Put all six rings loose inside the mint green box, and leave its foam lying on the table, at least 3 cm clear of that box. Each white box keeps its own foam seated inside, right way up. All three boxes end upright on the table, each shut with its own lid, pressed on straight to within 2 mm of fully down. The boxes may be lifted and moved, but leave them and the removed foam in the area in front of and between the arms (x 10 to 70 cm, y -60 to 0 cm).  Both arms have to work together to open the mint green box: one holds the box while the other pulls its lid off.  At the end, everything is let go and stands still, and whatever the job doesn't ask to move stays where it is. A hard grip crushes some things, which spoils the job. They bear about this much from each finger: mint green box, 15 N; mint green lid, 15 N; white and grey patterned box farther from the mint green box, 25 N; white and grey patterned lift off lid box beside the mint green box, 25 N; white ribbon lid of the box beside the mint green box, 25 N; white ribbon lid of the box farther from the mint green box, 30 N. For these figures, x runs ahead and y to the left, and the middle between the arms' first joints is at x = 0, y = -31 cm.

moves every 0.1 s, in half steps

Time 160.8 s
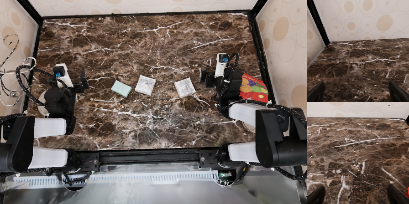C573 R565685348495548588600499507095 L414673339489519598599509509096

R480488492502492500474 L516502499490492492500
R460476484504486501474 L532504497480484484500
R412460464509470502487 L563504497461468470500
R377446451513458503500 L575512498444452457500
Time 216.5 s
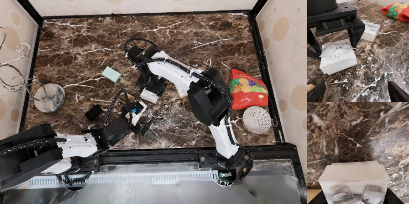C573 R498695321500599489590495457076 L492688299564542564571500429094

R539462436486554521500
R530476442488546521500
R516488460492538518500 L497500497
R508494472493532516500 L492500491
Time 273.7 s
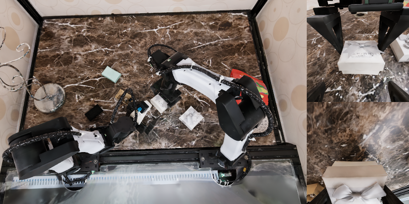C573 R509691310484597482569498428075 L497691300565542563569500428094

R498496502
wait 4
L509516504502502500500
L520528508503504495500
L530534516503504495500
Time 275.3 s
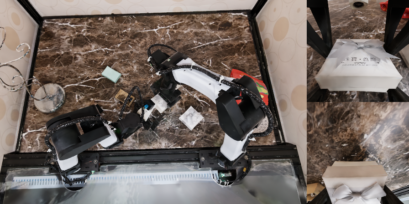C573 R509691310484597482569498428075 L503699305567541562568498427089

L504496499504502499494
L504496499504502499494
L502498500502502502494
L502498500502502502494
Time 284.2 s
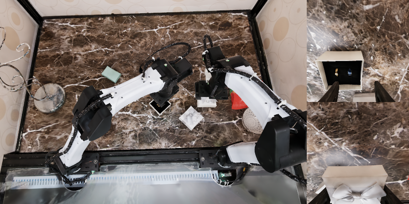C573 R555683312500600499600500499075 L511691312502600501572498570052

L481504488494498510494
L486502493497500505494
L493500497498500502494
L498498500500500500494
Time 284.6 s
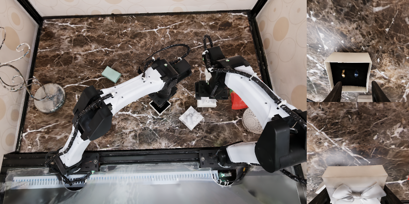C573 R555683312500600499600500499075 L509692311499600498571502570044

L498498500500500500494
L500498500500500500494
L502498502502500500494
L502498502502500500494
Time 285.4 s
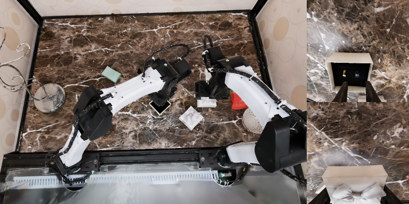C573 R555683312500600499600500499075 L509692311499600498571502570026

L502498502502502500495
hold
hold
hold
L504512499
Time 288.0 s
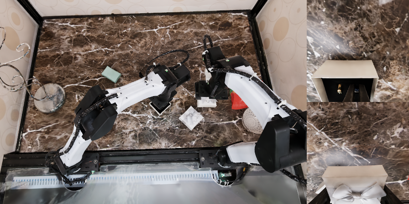C573 R555683312500600499600500499075 L509699310499600499573502568007

L500496500500500500495
L500498500500500500507
L500486500
L500474500
L500460500
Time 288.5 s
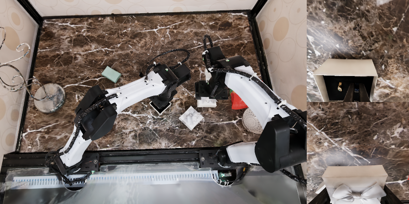C573 R555683312500600499600500499075 L509698311499600499573501568007

L498450498
L495450497
L492452493
L492464493
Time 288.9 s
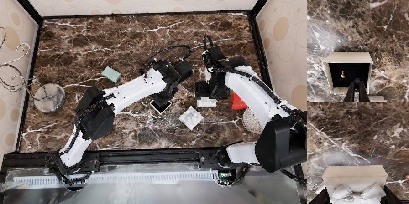C573 R555683312500600499600500499075 L510692311499600499573502568007

L492474493
L495478495
L495480497
L498480498
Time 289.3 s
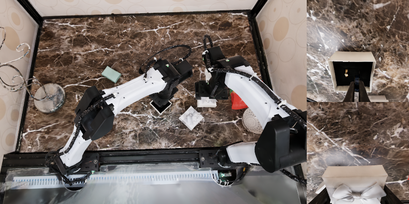C573 R555683312500600499600500499075 L509692310498600498573503568007

L500480500
L500480500
L502480502
L502484502
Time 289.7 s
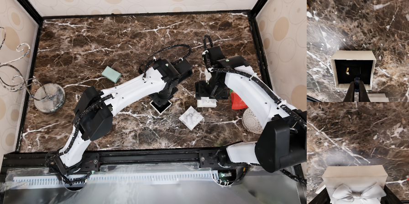C573 R555683312500600499600500499075 L509690310498600498573503568007

L502490502
hold
hold
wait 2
L486494503500516500500
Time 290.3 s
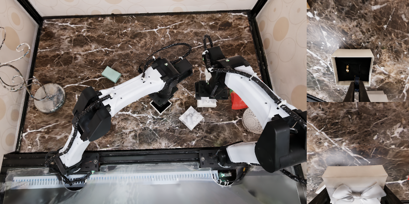C573 R555683312500600499600500499075 L509689310499600499573502568007

L473486506500534500500
L433478512500570500500
L396472520500598500500
L366482531500614500500
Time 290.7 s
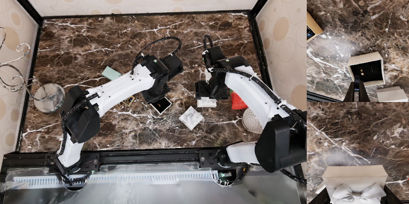C573 R555683312500600499600500499075 L498685311498600498591503542007

L359492537502624498500
L372510534502626498500
L388524530502626498500
L420532528503614495500
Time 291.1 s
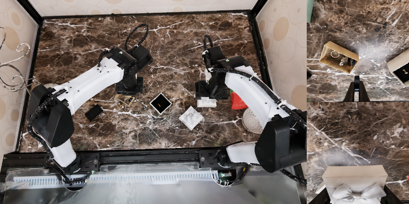C573 R555683312500600499600500499075 L475684315498600496599501489007

L442534523503602495500
L465530520505580495500
L479526517505564495500
L490520512505542497500
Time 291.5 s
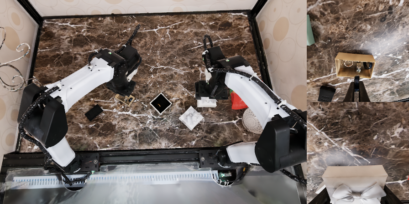C573 R555683312500600499600500499075 L468688317499600496589500454007

L496514511503524497500
L500510508503512497500
L499508506503506497500
L499508506
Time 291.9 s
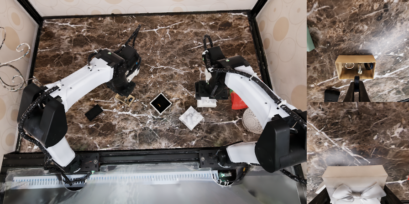C573 R555683312500600499600500499075 L468688318499600497585499447007

L499508504
L499508504
L500504502
hold
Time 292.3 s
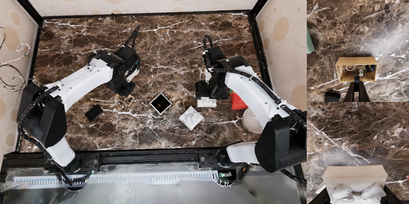C573 R555683312500600499600500499075 L468689318500600498584499446007

hold
hold
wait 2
L500514498
L500528500
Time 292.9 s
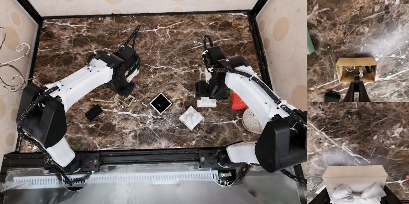C573 R555683312500600499600500499075 L468690318500600498584499446007

L500540500
L501548504
L501548506
L501548506
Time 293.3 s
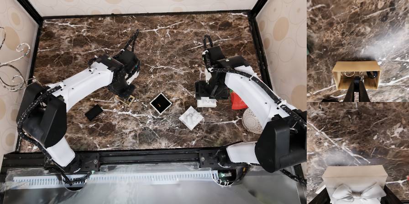C573 R555683312500600499600500499075 L468693318501600499584499446007

L501540506
L500532502
L500526502
L500522498
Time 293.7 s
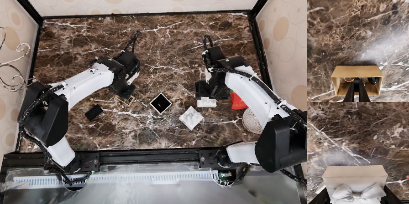C573 R555683312500600499600500499075 L468696319501600501585499447007

L499522496495500503514
L497522497495500503506
L497520497495500503500
L498512498
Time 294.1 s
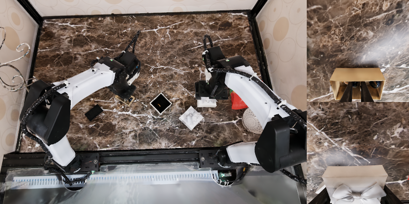C573 R555683312500600499600500499075 L468697319501600500585499447014

L500510498
L500508498
L500508498
L500486498
L500464498
L511450494498488502500
L525436491500476500500
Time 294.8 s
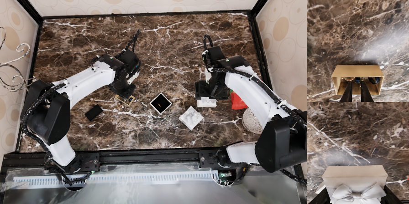C573 R555683312500600499600500499075 L468695319500600498586499449013

L550446483500440500500
L572458472500410500500
L608470460500388500508
L633484451498374500508
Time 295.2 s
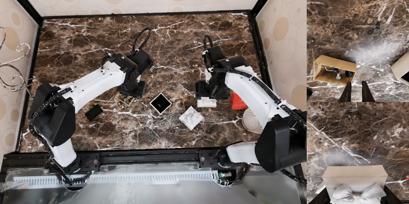C573 R555683312500600499600500499075 L481690316500600499598500482019

L635492450498370500505
L623494453498366500500
L586494463498376500500
L562496472498388500500
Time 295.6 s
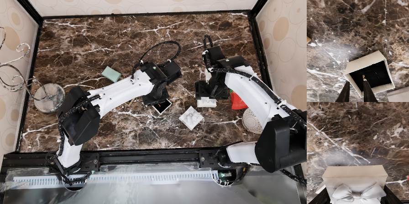C573 R555683312500600499600500499075 L502692309501600500593500536021

L535496480497412503500
L523494485497432503500
L512492487498456502500
L505488487498474500500
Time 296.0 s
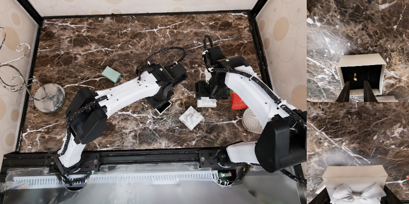C573 R555683312500600499600500499075 L506693308500600499577501564021

L502486489498486500500
L500486492498492500500
L500486492
L500486492
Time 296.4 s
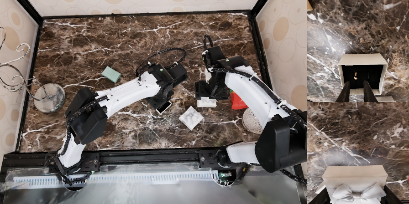C573 R555683312500600499600500499075 L506693308500600499575501567021

L500486492
L503488493
L501490496
L502492498
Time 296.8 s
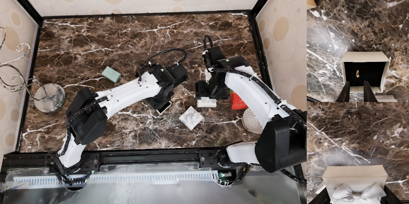C573 R555683312500600499600500499075 L506692307499600498574502567021

L502492502
L502494502
L502494502
L500496502
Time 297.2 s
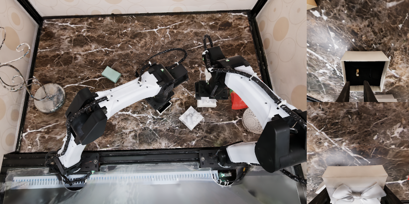C573 R555683312500600499600500499075 L506692307499600498574502567021

L500496502
L499508506
L500518510
L498526511
L498534509
L495540503
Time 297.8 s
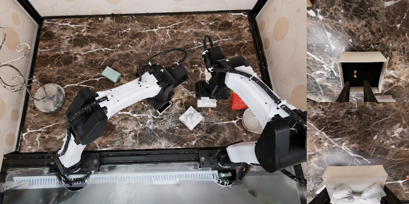C573 R555683312500600499600500499075 L506693307500600499574501567021

L495542503
L495536503
L495530503
L495526503
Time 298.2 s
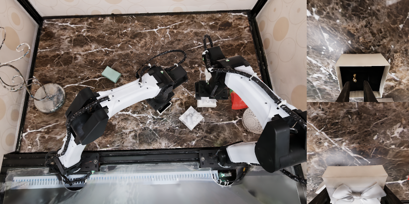C573 R555683312500600499600500499075 L506695307501600499574500567021

L492526502
L492526502
L492526502
L492522502499500504495
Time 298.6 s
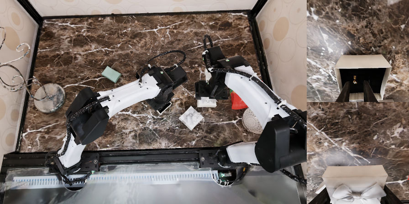C573 R555683312500600499600500499075 L506696307501600499574500567020

L495518503499500504495
L494514501499500504494
L496508501498500502494
L498502500500500500495
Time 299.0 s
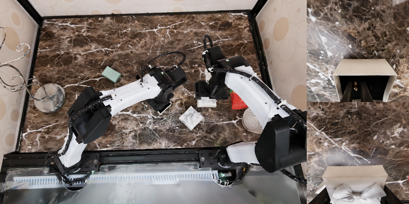C573 R555683312500600499600500499075 L506698307500600498574501567012

L498500500500500500495
L498498500500500500495
L500498500500500500495
hold
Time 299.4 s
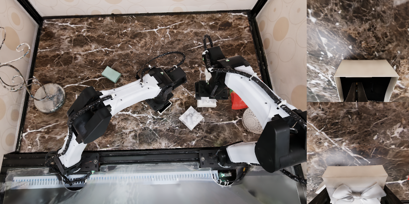C573 R555683312500600499600500499075 L506698307500600498574502567002

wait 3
L500486500
L500474500
L500458500
L502444502
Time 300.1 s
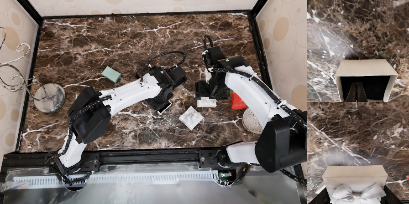C573 R555683312500600499600500499075 L505696307499600498574502567002

L502440502
L500442500
L498454498
L498464498
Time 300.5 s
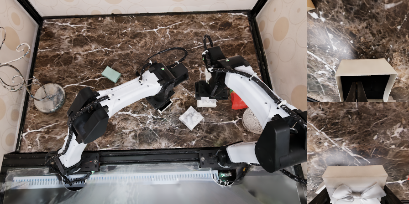C573 R555683312500600499600500499075 L506692308498600498574503567002

L498470498
L500472500
L502472502
L502472502
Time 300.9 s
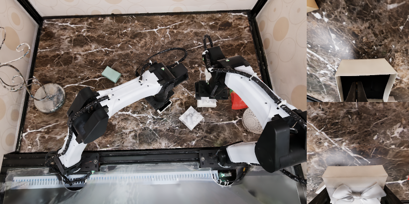C573 R555683312500600499600500499075 L505692307497600497574504567002

L503472503
L505474503505500495500
L505482503
L502494502
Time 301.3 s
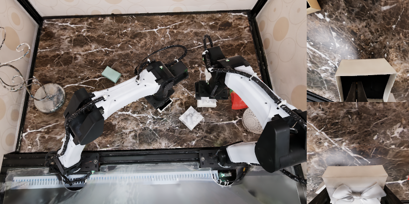C573 R555683312500600499600500499075 L506688308500600498574501567002

hold
L500506500
L500506500
L500520500508500509500
L502532500516500517500
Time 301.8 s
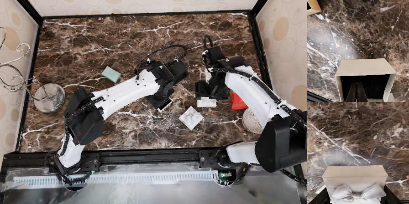C573 R555683312500600499600500499075 L505688308499600500574501567002

L500546500524498524500
L502558498526498527500
L498568498522498524500
L491572504517496523500
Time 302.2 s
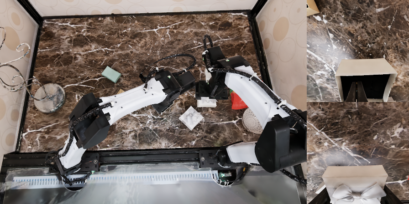C573 R555683312500600499600500499075 L507691307491599512575499566002

L487556507502494508500
L490542508489496494500
L489532506473496481500
L492524502463498471500
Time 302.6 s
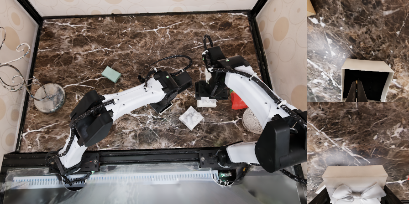C573 R555683312500600499600500499075 L505696309493599507573500568002

L499514496457502464500
L504512489457504462500
L507510486463506469500
L509510486470506474500
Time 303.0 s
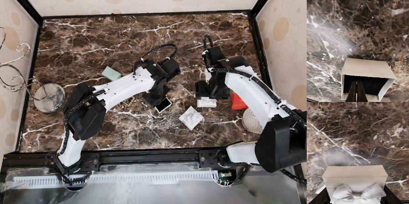C573 R555683312500600499600500499075 L504696310509599490572501569002

L509510484490506492500
L510510481505504505500
L507510484521504520500
L507508484531502530500
